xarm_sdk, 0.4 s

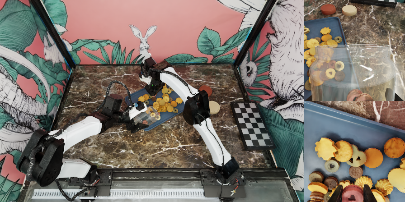R 445 13 76, 16 16 -98, 71 -70 0, 28. L 249 58 128, 21 -82 -53, -96 -26 2, 82. Camera -139 8 871, 55 1 -83, 0 -100 -2
right.set_servo_cartesian([445.2, 13.1, 76.5, 179.8, -12.7, 45.6])
right.set_gripper_position(255)
left.set_servo_cartesian([248.8, 58.2, 127.9, 178.1, -57.7, -73.2])
left.set_gripper_position(749)

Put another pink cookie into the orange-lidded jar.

right.set_servo_cartesian([412.5, -4.8, 105.7, 188.1, -12.3, 41.0])
right.set_gripper_position(216)
left.set_servo_cartesian([248.9, 58.2, 128.1, 178.0, -57.7, -73.1])
left.set_gripper_position(376)
